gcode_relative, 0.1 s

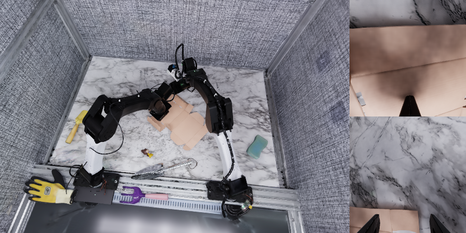R 520 7 45, 17 60 -78, 74 -60 -30, 58. L 369 35 15, 22 -19 -96, 74 -61 29, 0. Camera -106 -50 915, 46 3 -89, 9 -100 2

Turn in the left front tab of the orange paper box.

T1 G91 G1 X-0.6 Y0.2 Z-2.0 A0.0 B0.0 C0.0 S60.2
